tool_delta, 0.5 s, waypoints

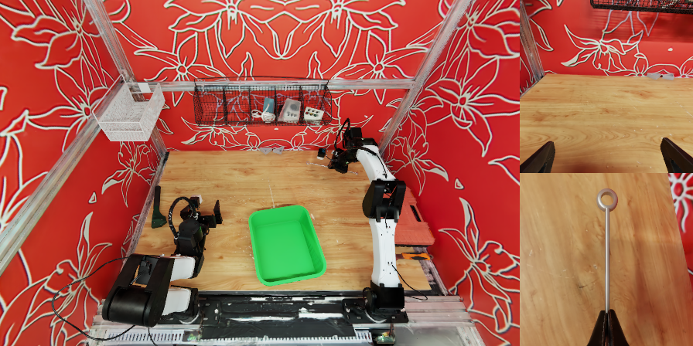R 327 795 707, -32 88 35, 27 -27 92, 4. L -216 736 465, -1 13 99, 100 -5 1, 92. Camera 873, -1 76 64, 100 1 0

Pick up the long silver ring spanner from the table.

R503499498500502499496 L500500500
